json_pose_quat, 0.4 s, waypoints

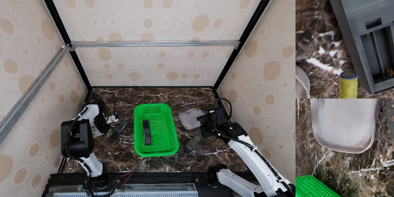R 253 -255 191, 58 4 -81, -77 -29 -57, 72. L 275 329 71, -9 -5 -99, -73 -67 10, 9. Camera -129 65 881, 65 -1 -76, -1 -100 1
{"right": {"position": [0.253, -0.255, 0.191], "rotation": [0.196, -0.769, 0.562, -0.236], "gripper": 0.072}, "left": {"position": [0.275, 0.329, 0.071], "rotation": [0.042, 0.913, -0.404, -0.033], "gripper": 0.009}}

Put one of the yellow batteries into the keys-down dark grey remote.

{"right": {"rotation": [0.196, -0.769, 0.561, -0.235]}, "left": {"position": [0.258, 0.310, 0.082], "rotation": [-0.009, 0.960, -0.277, -0.029], "gripper": 0.000}}
